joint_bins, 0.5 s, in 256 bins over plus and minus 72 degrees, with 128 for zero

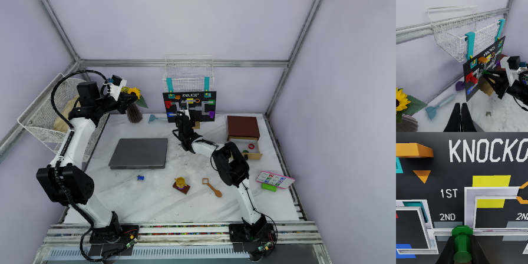R joints 38 128 94 30 37 1, 556 1 213, 100 1 -8, 1 -100 3, 17. L joints 5 99 102 -27 47 18, 485 223 371, 68 -68 -27, -71 -70 0, 0. Camera -130 -54 881, 63 -1 -78, -1 -100 1

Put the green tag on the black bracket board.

125 124 122 131 126 128 0 128 128 128 128 128 128 0
